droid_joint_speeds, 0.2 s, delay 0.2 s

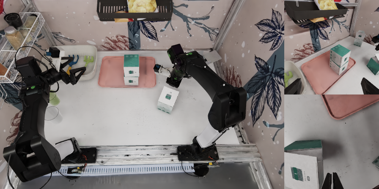R joints 20 93 83 -64 0 -44, 333 -187 166, 24 8 -97, 87 -46 18, 1. L joints 19 63 53 -10 62 16, 331 262 319, 71 -68 -19, -68 -73 2, 88. Camera -172 -15 867, 53 -2 -85, -2 -100 1

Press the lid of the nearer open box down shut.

[0.08, -0.07, -0.02, -0.05, 0.03, 0.07, 0.98, 0.00, 0.00, 0.00, 0.00, 0.00, 0.00, 0.00]
